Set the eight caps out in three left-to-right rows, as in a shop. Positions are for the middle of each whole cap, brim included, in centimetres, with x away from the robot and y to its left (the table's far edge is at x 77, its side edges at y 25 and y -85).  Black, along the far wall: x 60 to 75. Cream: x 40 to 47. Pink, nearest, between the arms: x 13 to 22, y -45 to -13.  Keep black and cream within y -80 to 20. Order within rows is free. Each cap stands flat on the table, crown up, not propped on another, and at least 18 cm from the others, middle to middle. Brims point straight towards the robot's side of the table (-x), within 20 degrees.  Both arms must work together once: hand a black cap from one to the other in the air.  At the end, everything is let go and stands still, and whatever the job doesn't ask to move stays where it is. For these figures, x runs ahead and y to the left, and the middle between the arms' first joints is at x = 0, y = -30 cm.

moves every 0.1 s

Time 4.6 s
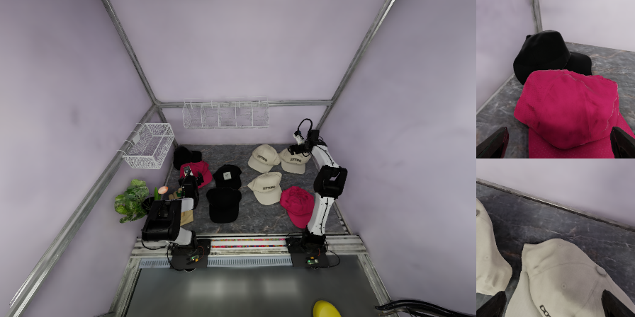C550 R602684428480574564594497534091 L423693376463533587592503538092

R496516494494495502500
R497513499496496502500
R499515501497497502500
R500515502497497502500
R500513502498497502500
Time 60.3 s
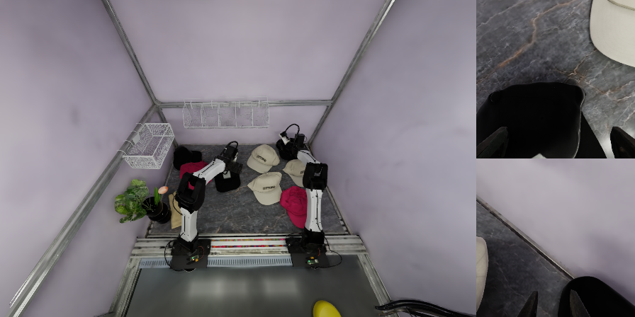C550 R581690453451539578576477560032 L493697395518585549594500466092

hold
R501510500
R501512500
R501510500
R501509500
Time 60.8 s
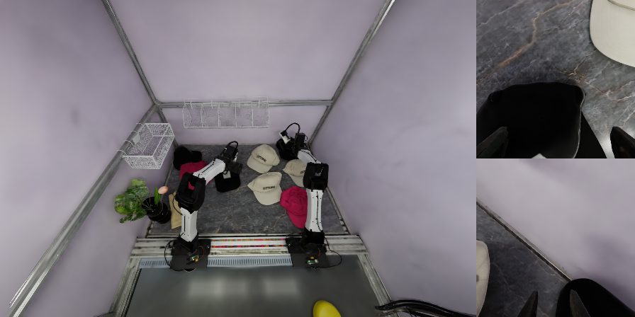C550 R581688453451539578577476560032 L493697395518585549594500466092

R501509500
R501508500
R500508500
R500508500
R500507500
R501507501
R500506501
R500506500
R500502500
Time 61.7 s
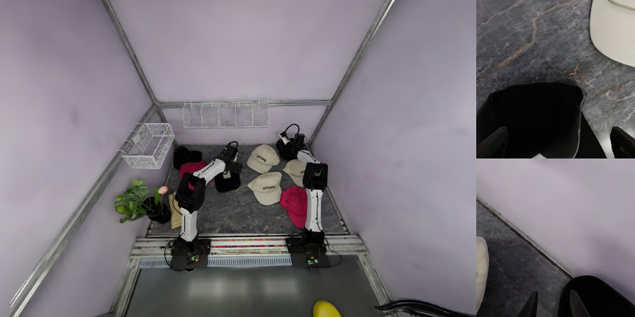C550 R581691453451540578577477560032 L493697395518585549594500466092

R500498500
R500497500
R500497501
R500498500
R500498500 L499513501
R500498500 L498525502
R500498501 L499524503
R500498500 L500524500
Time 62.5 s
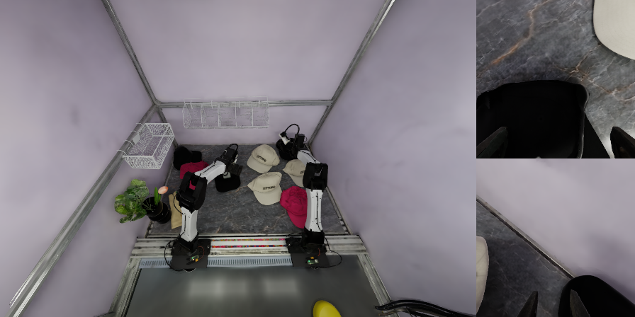C550 R581691453451540578577477560032 L494702395518585549594500466092

R500498500 L500524497
R501498500 L498527493
R500498500 L498522493
R500498500 L498521492497499501500
R501498500 L497522491496499501500
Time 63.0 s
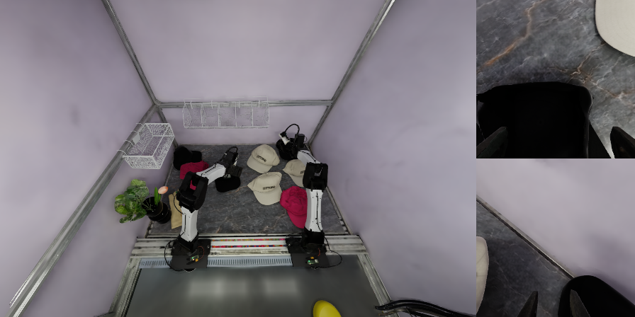C550 R581691453451540578577477560032 L494706395519583552594500465092

R500498500 L496523490496499502500
L495524490495499502500
L495525489494499502500
L494526488494499502500
L495529486493499503500
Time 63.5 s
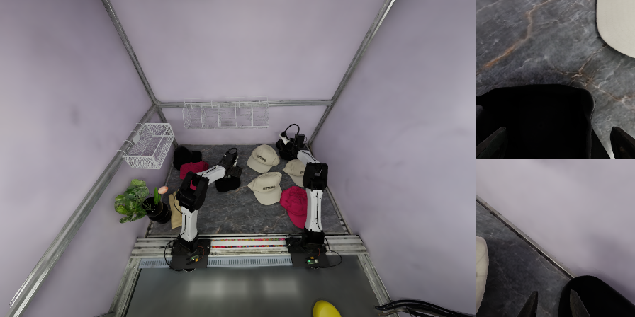C550 R581691453451540578577477560032 L494707396520581555594501466092

L495529484492499503500
L494528483491499503500
L493528483490499503500
L493528483490499503500
L493527482489499504500
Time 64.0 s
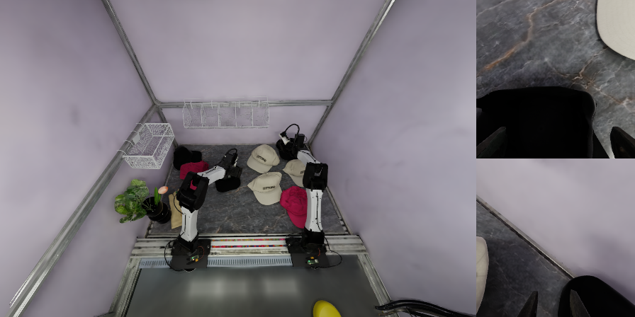C550 R581691453451540578577477560032 L494708396520580557594501466092

L493527482489499504500
L493526483490499503500
L494524484490499503500
L494524483490499503500
L496528482490499503483
L498531482490499503483
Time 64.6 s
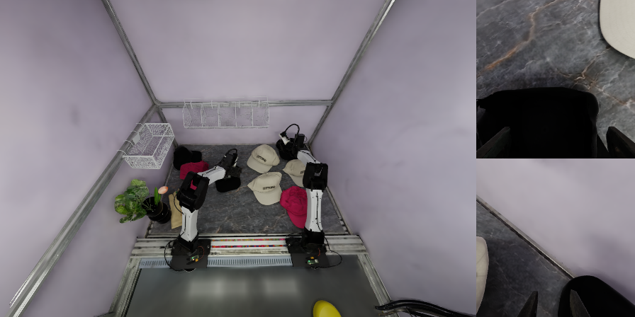C550 R581691453451540578577477560032 L493708397519580558594502467080

L503532480490500502464
L507534477489500502472
L504535476488499503462
L498534477488498504477
L494534477487498505460
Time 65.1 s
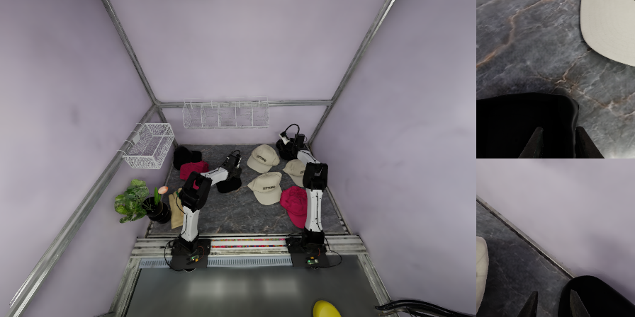C550 R581691453451540578577477560032 L500710395523579557593499463024

L490531480488497505473
L486526482489497506479
L486526482489498506480
L486526482489498507480
L487516484488499503490
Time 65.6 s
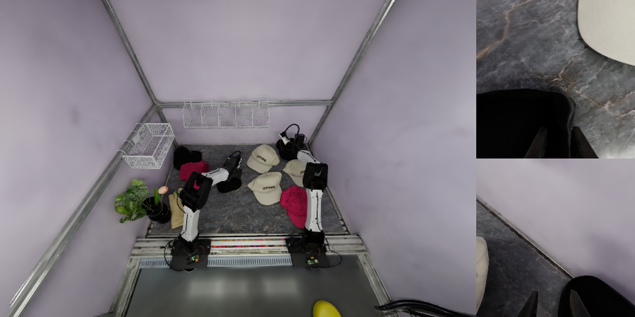C550 R581691453451540578577477560032 L501710395524579557593497464021

L487505485486499499490
L488495487485499495490
L488485488485499493490
L489469491486500489483
L489453495486499485487
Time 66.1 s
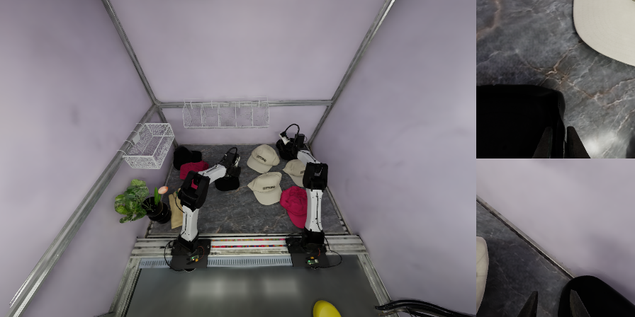C550 R581691453451540578577477560032 L499708393533583544592482465011

L492450499490499485489
L499445503495499485490
L506450504501500488490
L508456505504500491490
L507459507506500493490
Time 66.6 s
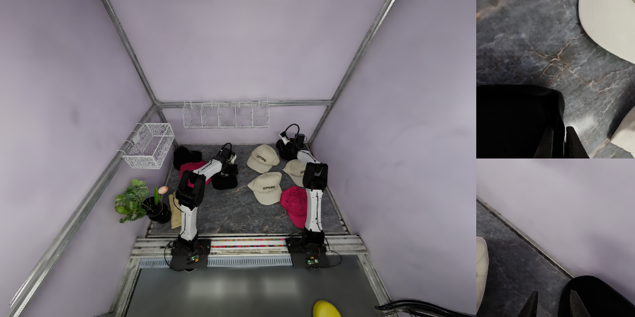C550 R581691453451540578577477560032 L497705390540586532590469471010

L506458510508500494490
L506458512510500494490
L505458514510499495490
L504461513510499495490
L503471510508499496490
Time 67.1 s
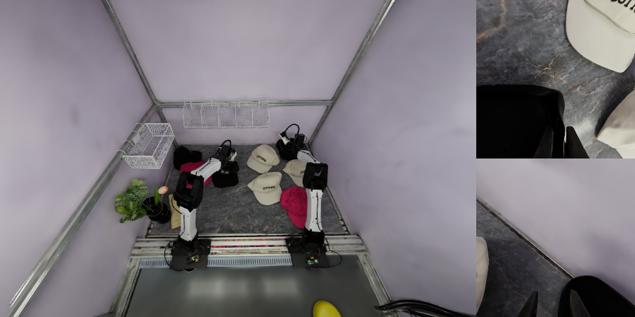C550 R581691453451540578577477560032 L498696392543582537589467469010

L501487505504500498490
L500501502
L499507501
L499507501
L499507501
L500507501
L500507501
L500507500
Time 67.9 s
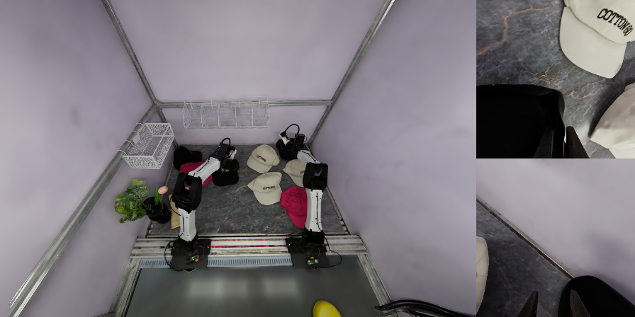C550 R581691453451540578577477560032 L498693393545580540589467468010

L500507500
L500506500
L500504500
hold
hold
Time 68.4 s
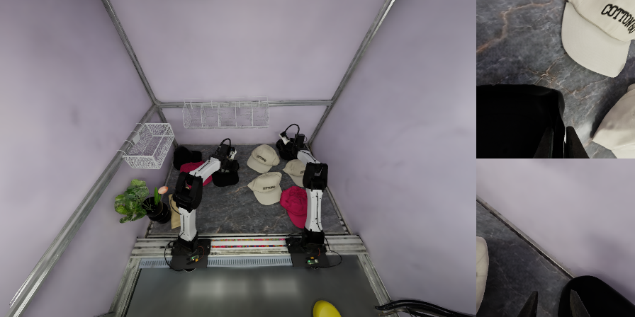C550 R581691453451540578577477560032 L498694393544581539589467468010

hold
hold
R501489494503499497524 L506492506501499498491
R501478488506498494524 L513486511501499496491
R495465476511496489513 L523477520502498493491
R489454469516494485500 L531472522501497491491
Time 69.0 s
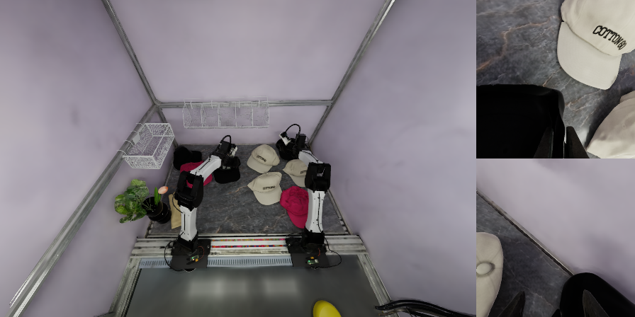C550 R580686447451540577574472561056 L501689400547577543588464469010

R483458467519494484500 L531474520500497490491
R476466469519494484500 L532478514499498491491
R474480473517496486500 L528483509498498492491
R474491474514497486500 L523488507498498493491
R477494473514498487500 L520490506498498493491
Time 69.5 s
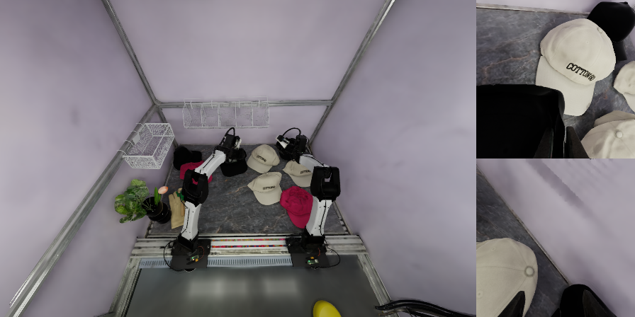C550 R571675432449534579562450561056 L511680408553570548585456470010

R479492473514499487500 L518491505498499494491
R478489473515499488500 L514494502498499496491
R477488473516499488500 L510497498498500498491
R477490473515499488500 L507500495
R477493472515499488500 L506501495
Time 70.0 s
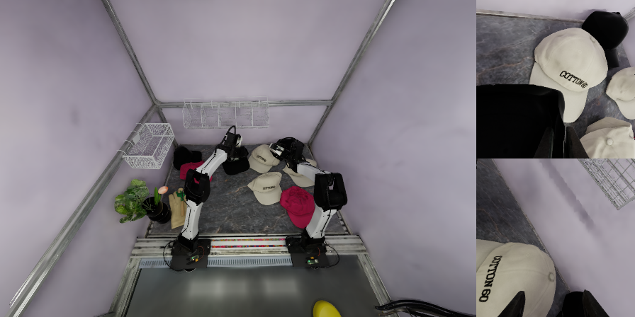C550 R560672418448529581550434556056 L513678410555568549583453471010

R478494472515499489500 L506501496
R479495472514500489500 L506501496
R479495471514500490500 L505501496
R478495471514500490500 L504501497
R479496471514500490500
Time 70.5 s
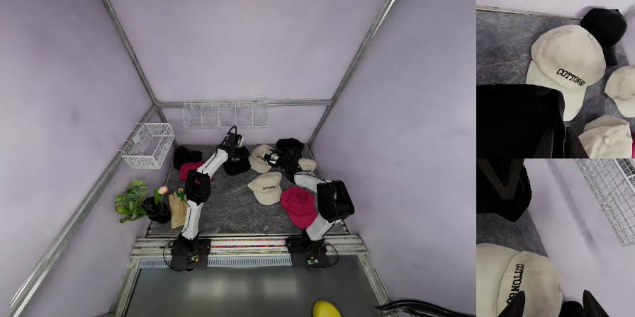C550 R549670404446524581538421548056 L515678409556568547583452471010

R480498471514500490500
R480499471514501490500
R481500471514501491500
R480500471514501491500
R480500471515501492500
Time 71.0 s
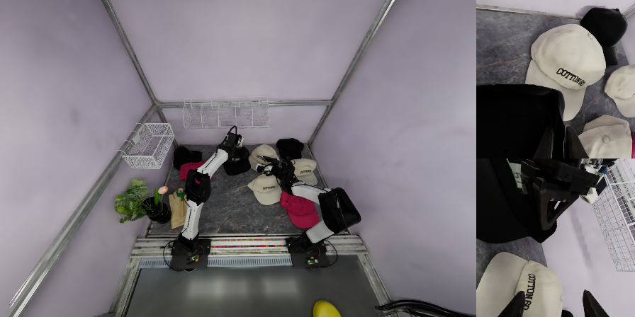C550 R538671389443518580526411538056 L515678409556568547583452471010

R481501473514501492500
R480503473515501492500
R479504474515501492500
R479505474515501492500
R479506476515501493500
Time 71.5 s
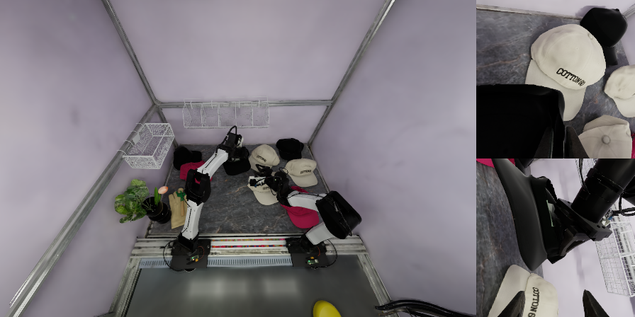C550 R527674375439512578514404526056 L515678409556568547583452471010

R481506481514502494500
R484508485512502495500
R487512490509503495500
R493512494506504496500
R495511496505504496500
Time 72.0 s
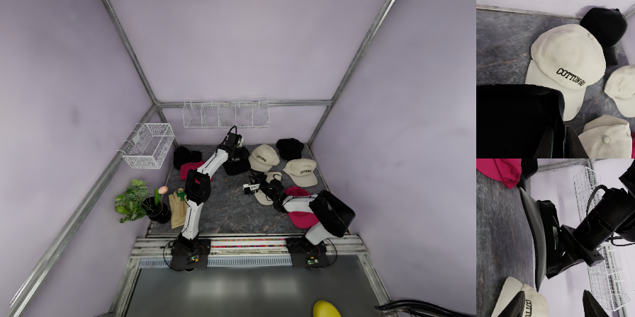C550 R519674368437505577508401514056 L515678409556568547583452471010

R496511496505504496500
R495513496504503496500
R496516496503503497500
R497515497502503497500
R497514497502503497500
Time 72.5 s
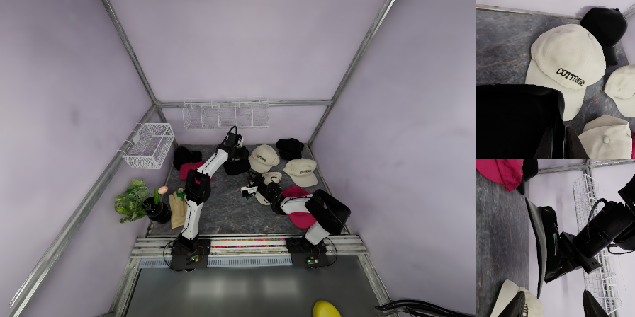C550 R516675365436503577505400508056 L515678409556568547583452471010

R497513496502502497500
R498513497501503497500
R500514499500503498500
R502514501500503498500
R503514502499503498500
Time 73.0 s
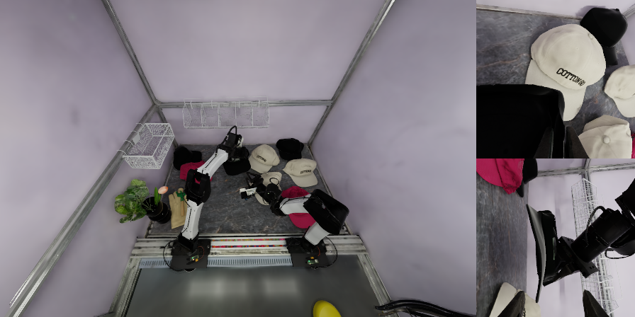C550 R514675364436502576505400506056 L515678409556568547583452471010

R503514502499503498500
R503513502499503498500
R502512501499503498500
R501507500
R500501500
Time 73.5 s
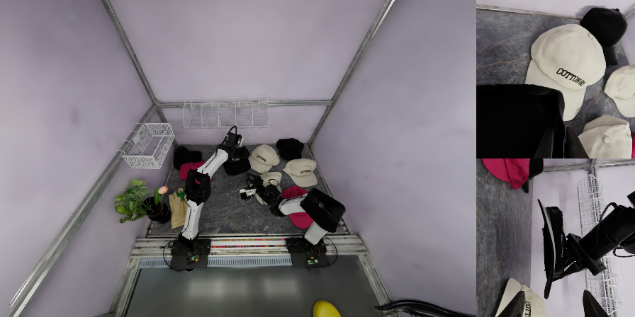C550 R515678364438504578502400507056 L515678409556568547583452471010

hold
hold
hold
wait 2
R492501508498501501500
R486501515497501502500
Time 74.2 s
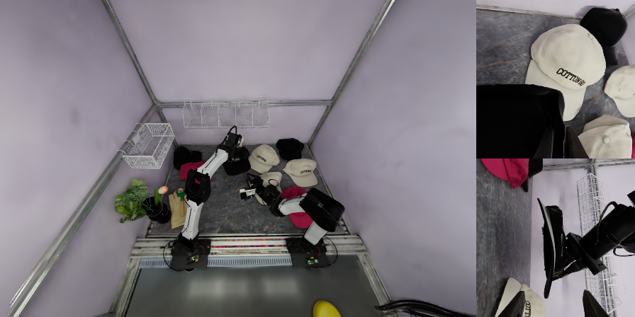C550 R514679365438504579502400507056 L515678409556568547583452471010

R485499515498501502500
R486497516498501502500
R488498515
R487499516
R489500515
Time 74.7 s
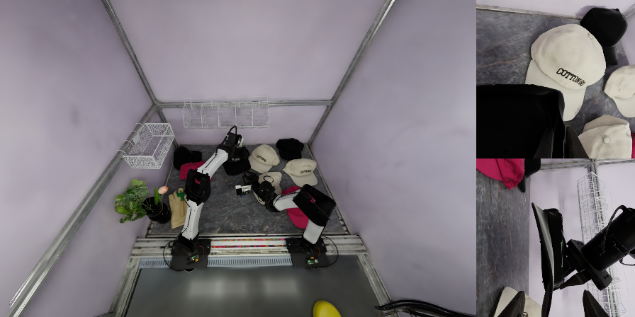C550 R509679370439503579503400507056 L515678409556568547583452471010

R492501513
R493501512
R494500512
R493499512
R494499512
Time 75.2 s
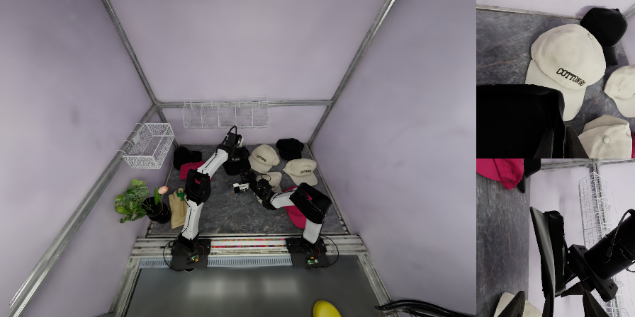C550 R506679373439503579503400507056 L515678409556568547583452471010

R495500510
R497500507498500501460
R498500505498500501460
R498499505498500501464
R499499505498500502483
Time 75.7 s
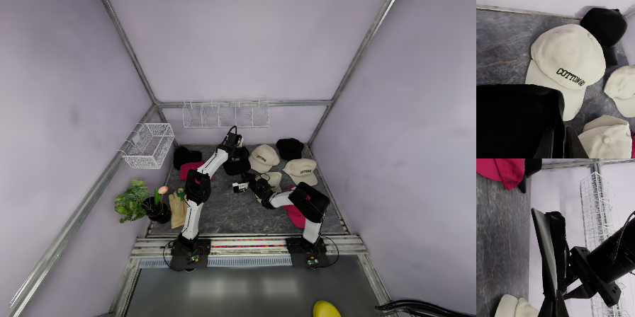C550 R505680374439504579503400507005 L515678409556568547583452472010

R499498505498500502495
R498497504
R499498504
R500498503
R501498503 L503500499
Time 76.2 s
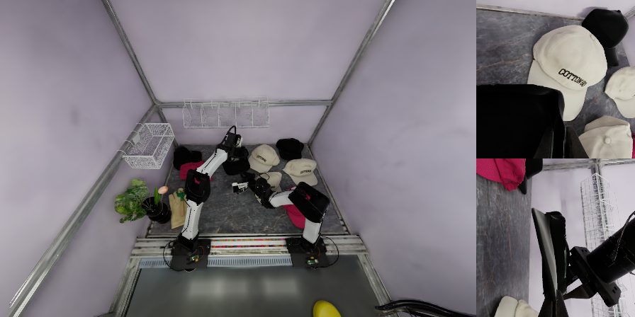C550 R505679374438505579502400508005 L514678410555569547583452473010

R501498503 L503500499
R501498502 L503500499
R501498502 L503499498
R502498502 L504499498
R502498502 L504499498
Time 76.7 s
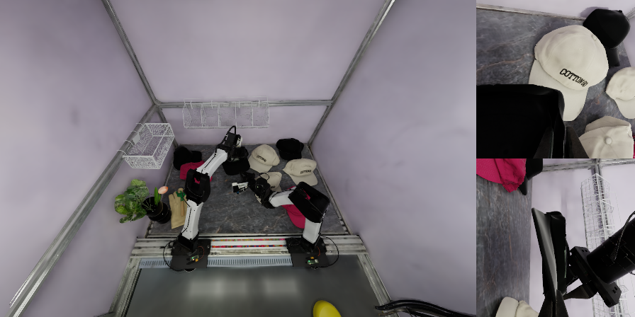C550 R504680374438505578503400508005 L514678410555569547584452473010

R502498502 L504499498
R502498502 L504498498501501499515
R502498502 L504499498501502499515
R502498502 L504499498501502499512
R503496502
R503496502
R503496502
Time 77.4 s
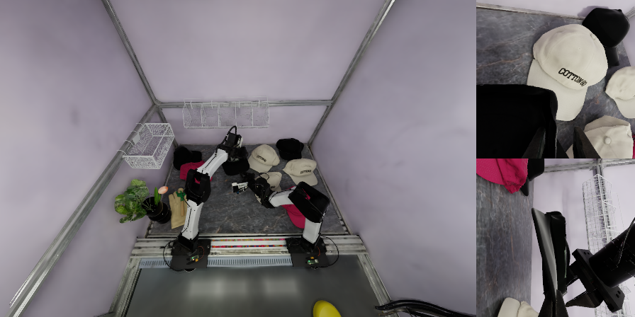C550 R504680374437506578502400509005 L514678409555569547583452473023

R503496502 L495487495
R503496502 L488475490
R503495502 L481457485
R503495502 L475439480
R504498502 L478442480
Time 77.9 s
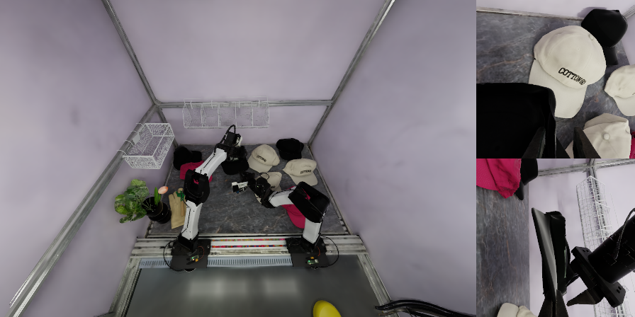C550 R503677375436501577510401509005 L513674408555568548583453471023

R505504503500503497496 L484450481
R505515500500502491496 L487467484
R505524500498502487496 L487479485496499500500
R504519499499502488496 L485483487495498501500
R496505494503498492496 L485488491496497502500
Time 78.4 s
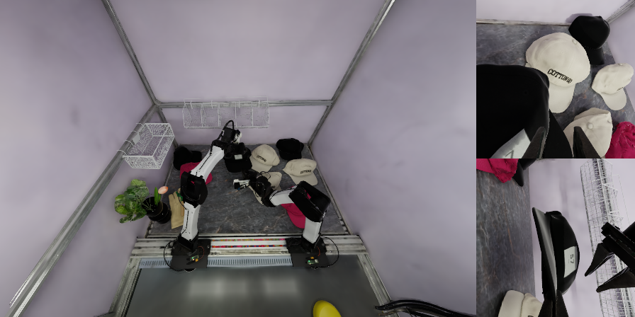C550 R508680378443506582508401513005 L512665405558566547581451468023

R490497489505494495496 L488492493496497502500
R489494490505494498496 L489497495497497502500
R489492490505494500496 L491501498497497501500
R490491492504495501496 L494504501498497501500
R494491495503496502496 L497504502
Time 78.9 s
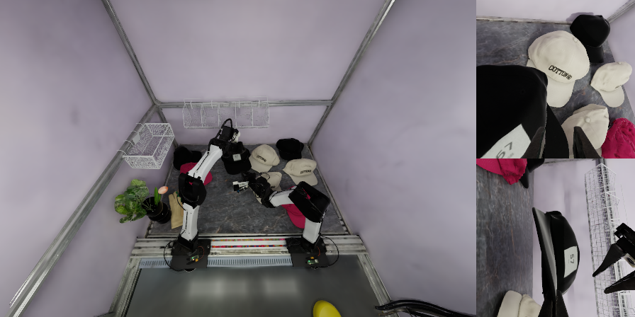C550 R506681376441507580503401510005 L509662403557568546582451470023

R497493498502498502496 L499504502
R500494500 L500503502
R501496501 L500503502
R501498501 L500502502
R501499501 L501502501
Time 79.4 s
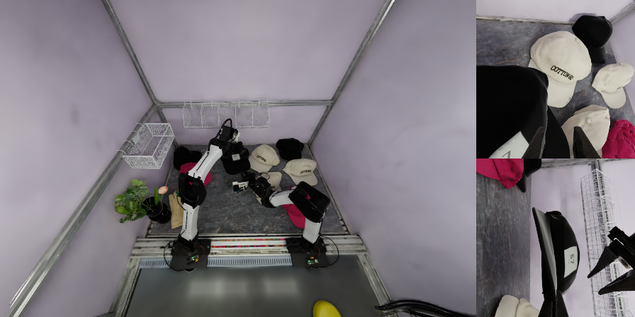C550 R505679376439505579504400509005 L509662404556568547583452471023

L501502501
L501502501
L501502501
L501502501
L501502501
L501503500
L501503500
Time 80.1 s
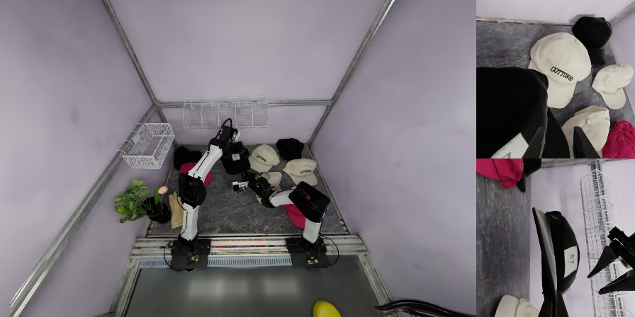C550 R505679376439505579504400509005 L509662404556568547583452471023

L501503500
L501503499
R497502512498503500496 L500503499
R493505523497505498496 L500503499
R488509536495508497496
R486517544493510495496
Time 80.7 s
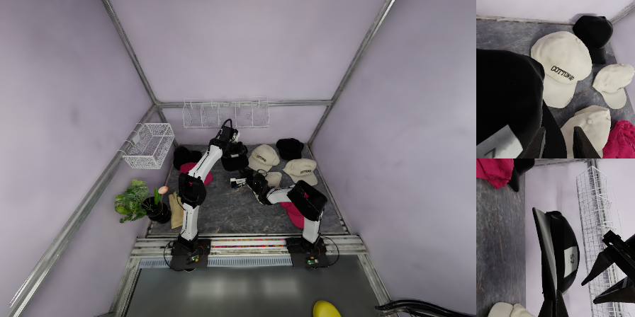C550 R501676381441503581506401508005 L509663404556568547583452471023

R491526543490511493496
R494531544489512491496
R494532545489512491496
R494531543489511492496
R495532543489512492496
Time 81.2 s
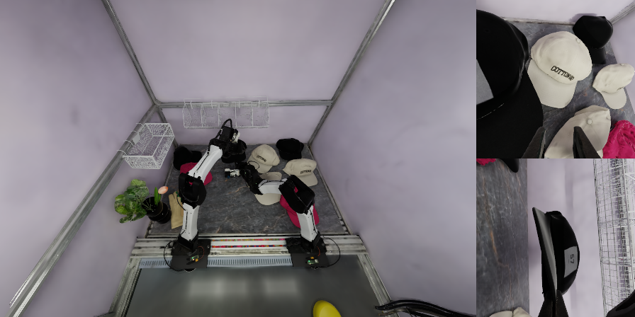C550 R496680397451511586503401515005 L509663404556568547583452471023

R495534543489512491496
R495533541489512491496
R496536541489512491496
R498540541489512491496
R501537531490510492496
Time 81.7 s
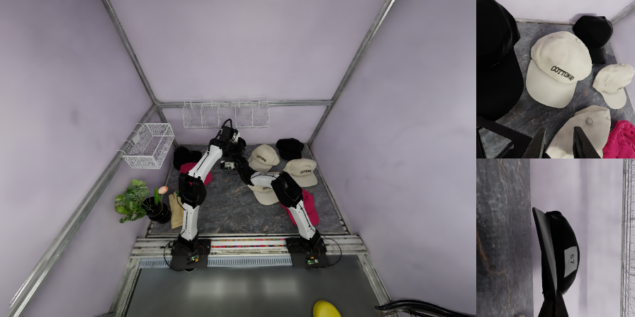C550 R491685413462520590501402521005 L509663404556568547583452471023

R504541523491509492496
R505543517492508493496
R503538513494506494496 L487501504500499502500
R505535509495504495496 L473502508500498504500
R506527505496503496496 L460505509500497507540
